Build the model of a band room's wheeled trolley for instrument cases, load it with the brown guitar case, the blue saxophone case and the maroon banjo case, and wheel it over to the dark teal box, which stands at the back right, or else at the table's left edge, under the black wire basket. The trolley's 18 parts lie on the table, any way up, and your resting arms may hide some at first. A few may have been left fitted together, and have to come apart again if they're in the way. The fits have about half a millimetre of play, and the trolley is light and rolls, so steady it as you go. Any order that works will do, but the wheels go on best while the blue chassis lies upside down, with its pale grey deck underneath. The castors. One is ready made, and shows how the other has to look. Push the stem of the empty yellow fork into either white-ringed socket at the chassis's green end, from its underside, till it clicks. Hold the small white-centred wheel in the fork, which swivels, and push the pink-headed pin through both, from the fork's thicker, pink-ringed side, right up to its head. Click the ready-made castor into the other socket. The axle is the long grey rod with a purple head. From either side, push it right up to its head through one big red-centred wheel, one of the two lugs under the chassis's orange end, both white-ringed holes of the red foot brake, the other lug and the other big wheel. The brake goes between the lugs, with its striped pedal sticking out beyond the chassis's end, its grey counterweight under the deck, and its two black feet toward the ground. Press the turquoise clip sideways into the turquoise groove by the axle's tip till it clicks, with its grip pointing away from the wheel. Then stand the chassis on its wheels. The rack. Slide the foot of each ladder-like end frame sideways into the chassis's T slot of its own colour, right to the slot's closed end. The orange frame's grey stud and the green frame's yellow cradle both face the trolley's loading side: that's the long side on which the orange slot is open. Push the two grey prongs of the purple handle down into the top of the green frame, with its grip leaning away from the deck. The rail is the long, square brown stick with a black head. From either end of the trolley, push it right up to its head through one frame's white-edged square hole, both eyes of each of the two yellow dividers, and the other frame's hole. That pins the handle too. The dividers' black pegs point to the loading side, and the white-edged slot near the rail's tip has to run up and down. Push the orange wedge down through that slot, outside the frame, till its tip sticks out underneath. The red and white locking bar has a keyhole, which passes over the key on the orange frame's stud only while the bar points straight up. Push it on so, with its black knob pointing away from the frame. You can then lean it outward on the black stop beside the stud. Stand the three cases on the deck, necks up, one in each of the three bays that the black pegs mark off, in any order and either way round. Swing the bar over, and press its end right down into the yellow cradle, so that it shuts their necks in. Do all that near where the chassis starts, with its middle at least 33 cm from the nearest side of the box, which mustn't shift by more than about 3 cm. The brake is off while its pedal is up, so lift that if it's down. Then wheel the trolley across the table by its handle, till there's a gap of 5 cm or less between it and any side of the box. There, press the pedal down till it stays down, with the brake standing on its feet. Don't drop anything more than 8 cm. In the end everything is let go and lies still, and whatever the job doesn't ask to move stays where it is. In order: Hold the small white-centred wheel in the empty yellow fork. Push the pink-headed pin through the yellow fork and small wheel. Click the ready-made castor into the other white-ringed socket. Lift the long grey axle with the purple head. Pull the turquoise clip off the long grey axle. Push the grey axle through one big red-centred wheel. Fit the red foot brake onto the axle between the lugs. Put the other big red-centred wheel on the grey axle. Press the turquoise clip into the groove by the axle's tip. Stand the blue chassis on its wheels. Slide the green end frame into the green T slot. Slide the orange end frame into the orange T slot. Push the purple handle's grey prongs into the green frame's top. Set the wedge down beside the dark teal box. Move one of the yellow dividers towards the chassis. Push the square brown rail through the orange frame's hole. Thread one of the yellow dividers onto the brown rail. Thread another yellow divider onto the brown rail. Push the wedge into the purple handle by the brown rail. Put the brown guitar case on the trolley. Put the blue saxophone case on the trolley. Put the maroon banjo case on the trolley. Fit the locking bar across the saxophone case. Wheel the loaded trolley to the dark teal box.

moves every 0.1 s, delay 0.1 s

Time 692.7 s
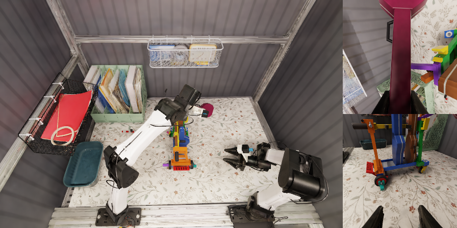C551 R564698339407515532533500595046 L511647377509564576472575440025

L509506486505505526490
L510511487504505527490
L511513487504505528490
L513515487504506528490
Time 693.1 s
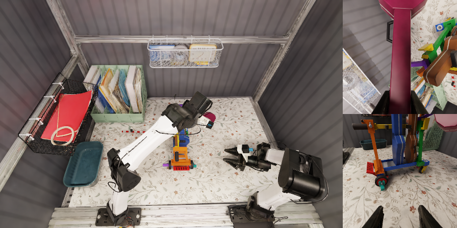C551 R564697338407515532533500595046 L515647370504563577453570446025

L512516486504506529490
L512514485504507529490
L512513484505507530490
L512513484506508530490
